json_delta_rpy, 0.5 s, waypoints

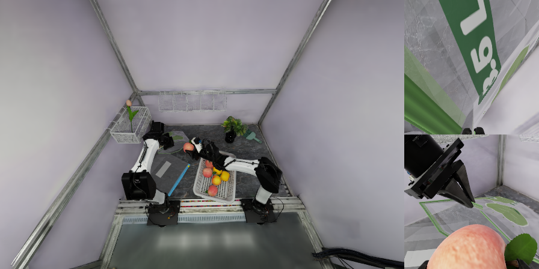R 307 138 238, 51 85 -15, 85 -53 -9, 67. L 376 270 207, 48 -25 -84, 86 34 38, 1. Camera -115 66 884, 64 -2 -77, -2 -100 0

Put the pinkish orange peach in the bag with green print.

{"right": {"position": {"x": 15.6, "y": 71.8, "z": -11.8}, "rotation": {"roll": -0.6, "pitch": 1.7, "yaw": -1.3}, "grip": 0.57}, "left": {"position": {"x": 0.1, "y": 0.0, "z": 0.1}, "rotation": {"roll": 0.0, "pitch": 0.1, "yaw": 0.0}, "grip": 0.00}}
